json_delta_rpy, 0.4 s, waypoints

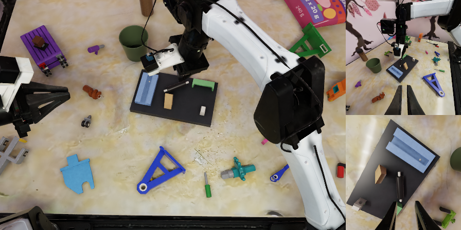R 403 1 78, -4 23 -97, 92 38 6, 33. L 251 231 237, 44 -85 -29, -89 -46 -1, 9. Camera -2 12 712, 41 1 -91, 1 -100 -1

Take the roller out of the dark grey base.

{"right": {"position": {"x": -10.1, "y": 5.9, "z": -12.0}, "rotation": {"roll": 0.5, "pitch": 3.2, "yaw": 1.6}, "grip": 0.37}, "left": {"position": {"x": 0.1, "y": 0.6, "z": -0.8}, "rotation": {"roll": -0.1, "pitch": 0.1, "yaw": 0.1}, "grip": 0.09}}
